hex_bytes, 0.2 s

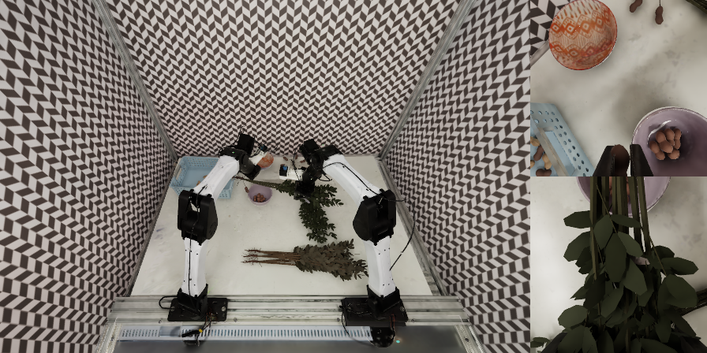R 121 745 527, -35 93 6, 21 1 98, 78. L -68 738 626, 20 86 46, 75 16 -64, 12. Camera 888, -2 78 63, 100 2 0

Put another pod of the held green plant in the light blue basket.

7FC80680180080080039A890805847800800800EAB
